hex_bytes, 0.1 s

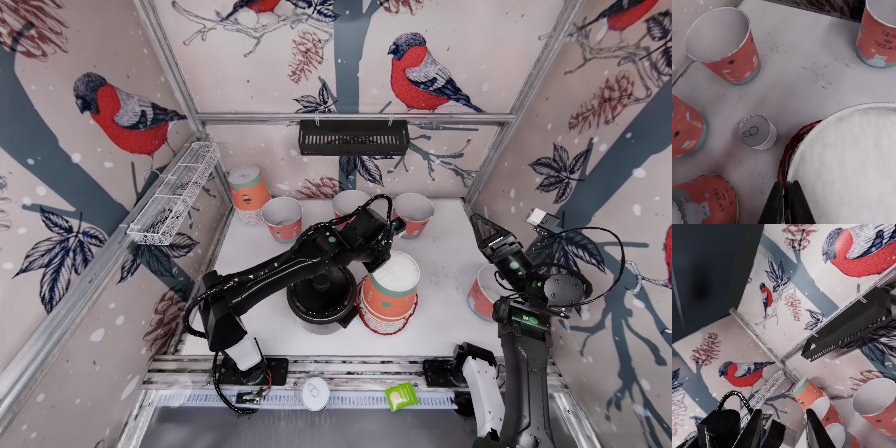R 312 411 369, -51 -34 79, 44 68 58, 27. L 130 586 403, 57 71 42, 49 12 -86, 4. Camera 849, 0 75 66, 100 0 0

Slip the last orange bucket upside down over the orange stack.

800800800800800800B477F080480D800800800B2A
